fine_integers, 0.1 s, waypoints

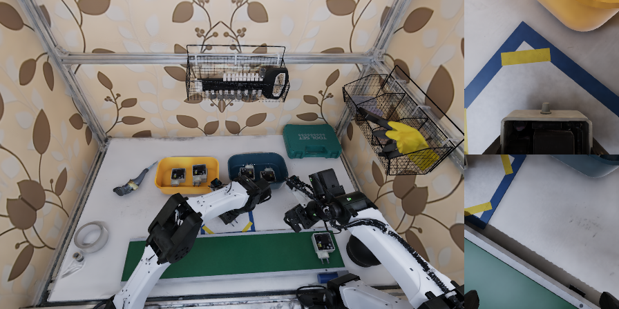R 242 -228 150, 40 22 -89, 49 -87 0, 94. L 327 1 46, 36 33 -87, 64 -77 -2, 59. Camera -107 30 867, 65 -7 -76, -9 -100 2
24153,-22826,15039,-28471,-7429,-6831,9375,32738,147,4632,-26972,-9615,-6953,5884

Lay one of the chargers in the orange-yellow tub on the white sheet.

24216,-22860,15105,-28488,-7396,-6925,9476,32779,-106,4942,-27097,-9644,-7012,1764
